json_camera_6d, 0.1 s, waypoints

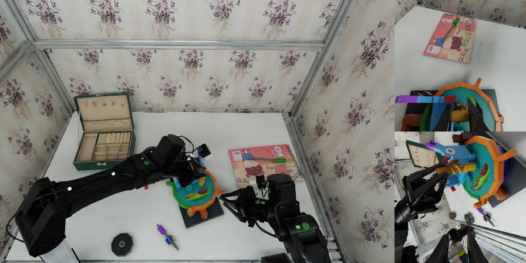R 86 208 695, -75 0 66, 37 83 42, 22. L 15 138 797, 72 20 66, 35 72 -60, 20. Camera 867, 2 -65 -76
{"right": {"position": [0.086, 0.208, 0.695], "rotation": [0.554, -0.555, 0.621, 0.368, 0.832, 0.416], "gripper": 0.022}, "left": {"position": [0.015, 0.138, 0.797], "rotation": [0.597, -0.665, -0.448, 0.350, 0.719, -0.601], "gripper": 0.020}}

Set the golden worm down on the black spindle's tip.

{"right": {"position": [0.086, 0.207, 0.694], "rotation": [0.560, -0.552, 0.618, 0.361, 0.834, 0.418], "gripper": 0.022}, "left": {"position": [0.015, 0.137, 0.797], "rotation": [0.605, -0.664, -0.438, 0.352, 0.717, -0.602], "gripper": 0.032}}
